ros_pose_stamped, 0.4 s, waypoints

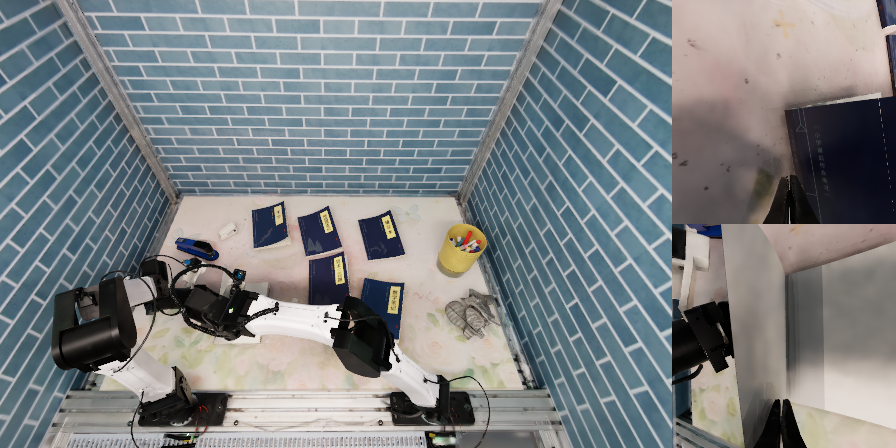R 202 226 114, 44 40 -81, -2 -89 -45, 3. L 292 293 24, 37 -60 -71, -16 -80 58, 0. Camera -134 -58 887, 64 -1 -77, -1 -100 1
right_pose: {position: {x: 0.2020, y: 0.2265, z: 0.1141}, orientation: {x: -0.948, y: 0.062, z: -0.218, w: 0.223}}
right_gripper: {position: 0.0027}
left_pose: {position: {x: 0.2923, y: 0.2934, z: 0.0243}, orientation: {x: 0.925, y: -0.015, z: 0.205, w: 0.318}}
left_gripper: {position: 0.0000}

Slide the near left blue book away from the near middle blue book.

right_pose: {position: {x: 0.2020, y: 0.2266, z: 0.1137}, orientation: {x: -0.949, y: 0.059, z: -0.209, w: 0.228}}
right_gripper: {position: 0.0000}
left_pose: {position: {x: 0.2825, y: 0.2871, z: 0.0169}, orientation: {x: 0.925, y: 0.002, z: 0.185, w: 0.332}}
